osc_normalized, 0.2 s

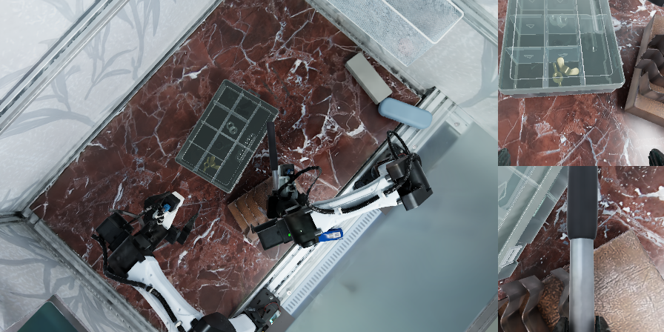R 206 -33 120, 44 -17 -88, -68 -71 -20, 17. L 378 175 165, 3 -74 -67, -99 -11 8, 95. Camera 265 17 1157, 5 -5 -100, -74 -67 0

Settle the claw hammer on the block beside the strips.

[-0.004, -0.005, 0.005, -0.038, 0.016, -0.009, 1.00, 0.000, 0.000, 0.000, 0.000, 0.000, 0.000, -1.00]
